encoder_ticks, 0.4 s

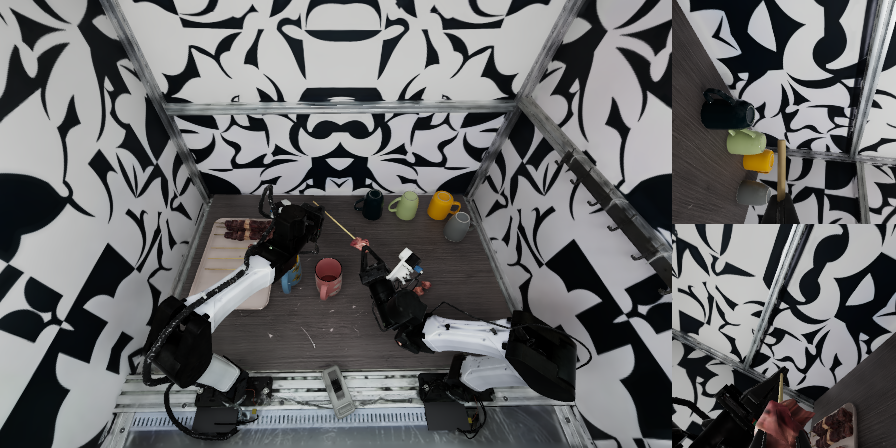R joints 59 76 28 62 41 54, 279 -55 281, 94 29 18, 29 -38 -88, 17. L joints -31 86 64 9 -7 -86, 425 66 280, 87 -41 -26, 19 -20 96, 3. Camera -128 41 909, 62 -2 -78, -2 -100 1
2722,2912,2365,2749,2520,2661,17,1693,3031,2775,2148,1967,1071,3

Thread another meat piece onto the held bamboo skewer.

2722,2912,2365,2749,2520,2662,13,1673,3031,2773,2150,1967,1071,0
